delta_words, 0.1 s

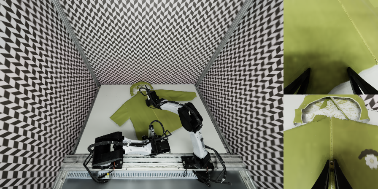R 58 763 536, -26 73 63, 93 2 37, 11. L 65 770 201, 3 78 63, 100 -6 2, 85. Camera 797, -1 78 63, 100 1 0

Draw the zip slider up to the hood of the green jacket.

R left 15 up 5 away 38 tipaway 6 tipleft 1 close 11 L left 7 down 11 near 3 tipnear 1 cw 1 tipleft 2 close 1
